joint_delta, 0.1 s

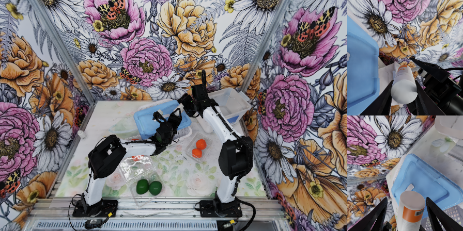R joints 16 105 96 -34 -15 59, 482 -124 240, 62 44 -65, -33 -61 -72, 74. L joints -51 120 75 49 -32 -74, 435 -95 231, 95 -32 6, -13 -23 96, 40. Camera -123 -68 867, 64 -1 -76, 0 -100 1

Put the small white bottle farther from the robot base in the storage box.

R507504485507502508501 L500500500500500500489
